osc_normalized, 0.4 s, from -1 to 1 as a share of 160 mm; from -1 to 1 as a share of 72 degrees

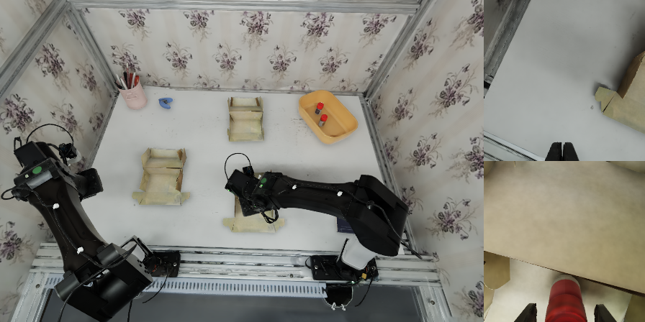R 185 -27 40, 25 6 -97, 28 -96 1, 40. L 175 440 177, 37 17 -92, 42 -91 0, 0. Camera -118 15 832, 51 0 -86, 2 -100 1

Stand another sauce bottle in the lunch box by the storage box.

[-0.016, -0.029, 0.402, 0.000, 0.000, 0.001, 0.05, 0.000, 0.000, 0.000, 0.000, 0.000, 0.000, 1.00]
